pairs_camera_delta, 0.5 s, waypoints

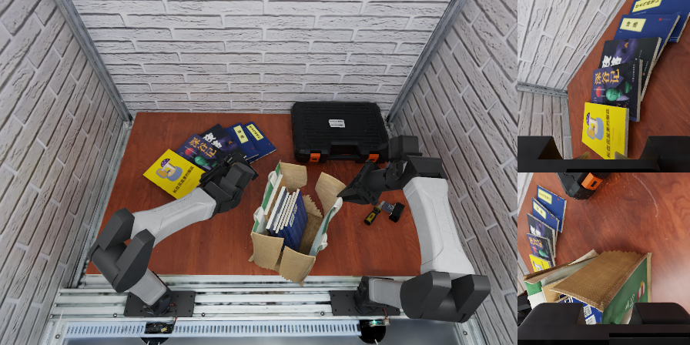R 234 69 785, -47 16 87, 67 70 23, 12. L -170 21 910, -32 -42 85, 57 63 53, 31. Camera 928, 1 -54 -84

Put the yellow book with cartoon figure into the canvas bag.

R: position x=+0 y=+0 z=+0 rotation rx=-0.1 ry=+0.0 rz=+0.1 grip=-12 | L: position x=-40 y=+29 z=+98 rotation rx=+5.8 ry=-8.4 rz=+5.5
